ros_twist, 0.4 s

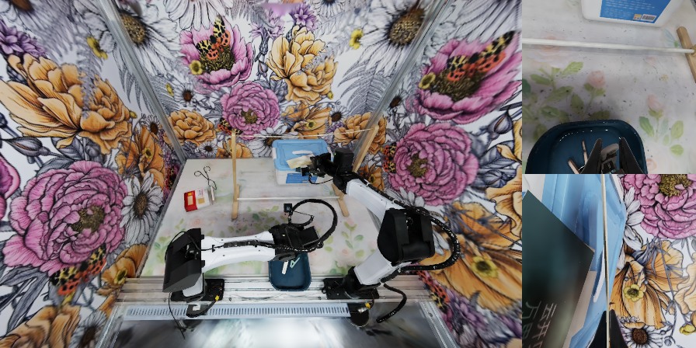R 510 -206 236, 86 37 -35, 30 20 93, 2. L 200 -70 148, 69 -21 -70, -9 -97 21, 17. Camera -67 58 795, 65 -1 -76, -1 -100 0

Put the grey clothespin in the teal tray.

right_twist: {linear: {x: 0.011, y: -0.050, z: -0.010}, angular: {x: -0.33, y: -0.16, z: -0.17}}
right_gripper: {position: 0.000}
left_twist: {linear: {x: -0.032, y: -0.017, z: -0.086}, angular: {x: -0.05, y: 0.07, z: 0.07}}
left_gripper: {position: 0.015}
